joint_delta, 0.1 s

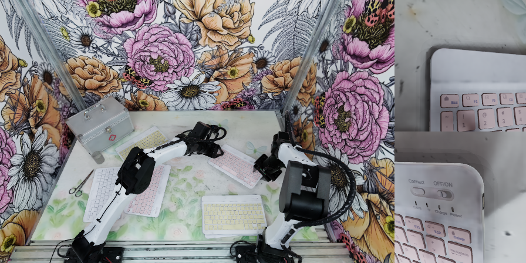R joints -14 96 61 -49 -16 33, 306 -335 56, 15 24 -96, -71 -65 -27, 39. L joints -41 151 124 -21 23 -17, 445 -172 23, 21 -69 -69, -62 -64 46, 41. Camera -147 -66 877, 65 0 -76, -1 -100 0

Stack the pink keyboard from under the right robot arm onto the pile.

R507475525511455503501 L496484506531515502499
